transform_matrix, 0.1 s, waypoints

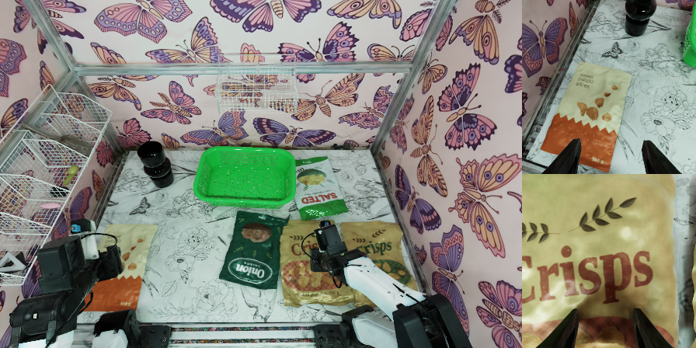R 225 -256 31, 43 -1 -90, 1 -100 1, 53. L 163 345 231, 70 19 -69, 26 -97 0, 54. Camera -112 -54 895, 63 0 -78, -1 -100 0
right matrix: 0.904 0.008 0.427 0.225 0.012 -1.000 -0.008 -0.256 0.427 0.013 -0.904 0.031; gripper: 0.053
left matrix: 0.671 0.258 0.695 0.163 0.179 -0.966 0.186 0.345 0.720 -0.001 -0.694 0.231; gripper: 0.054

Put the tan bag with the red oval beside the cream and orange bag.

right matrix: 0.895 0.023 0.446 0.233 0.023 -1.000 0.005 -0.255 0.446 0.006 -0.895 0.026
left matrix: 0.677 0.257 0.690 0.163 0.177 -0.966 0.187 0.345 0.715 -0.004 -0.699 0.230
